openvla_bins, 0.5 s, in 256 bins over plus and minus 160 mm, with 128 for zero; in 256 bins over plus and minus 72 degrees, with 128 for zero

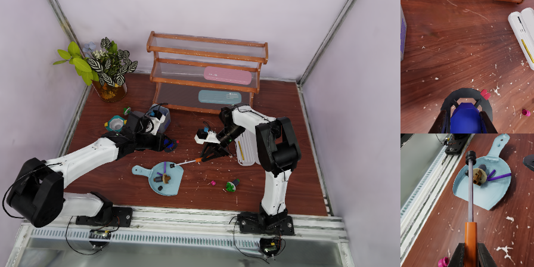R 14 93 858, -71 67 21, -33 -58 74, 12. L -136 31 879, 55 4 83, 82 14 -55, 30. Camera 883, 2 -51 -86

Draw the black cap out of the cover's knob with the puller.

130 129 127 128 128 129 0 139 147 168 134 109 143 0
